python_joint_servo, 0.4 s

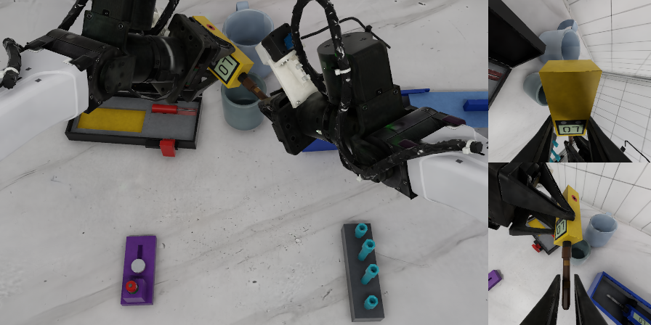R joints 30 97 62 -1 -11 -6, 403 -36 150, 60 56 -58, 67 -74 -3, 18. L joints -23 110 85 -17 23 -69, 464 39 165, 48 -63 -61, 35 -51 79, 44. Camera 10 -4 703, 47 1 -88, 0 -100 -1
right.servo_j([0.527, 1.693, 1.089, -0.016, -0.186, -0.100])
right.gripper.move(0.018)
left.servo_j([-0.406, 1.922, 1.488, -0.290, 0.393, -1.201])
left.gripper.move(0.044)

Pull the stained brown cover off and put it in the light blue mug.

right.servo_j([0.526, 1.693, 1.090, -0.013, -0.188, -0.101])
right.gripper.move(0.001)
left.servo_j([-0.406, 1.922, 1.488, -0.290, 0.392, -1.201])
left.gripper.move(0.038)
